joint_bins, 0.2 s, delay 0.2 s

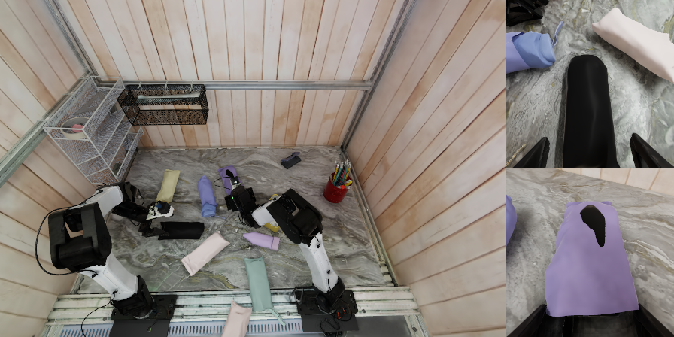R joints 41 126 63 31 19 7, 441 5 16, 81 28 -52, 36 -93 6, 79. L joints 16 100 62 -67 41 111, 266 266 81, -1 -68 -73, -100 1 1, 80. Camera -122 -52 880, 64 -2 -77, -2 -100 0

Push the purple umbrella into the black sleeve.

128 116 125 120 127 128 214 128 128 128 128 128 128 214
